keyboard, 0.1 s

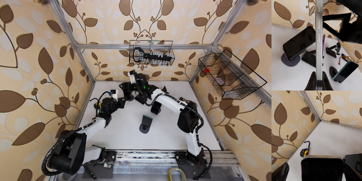R -84 545 506, -75 37 54, 66 47 59, 92. L -86 617 427, 58 25 77, 74 -56 -38, 8. Camera 798, 0 77 64, 100 0 0

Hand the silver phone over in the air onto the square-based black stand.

L> x8
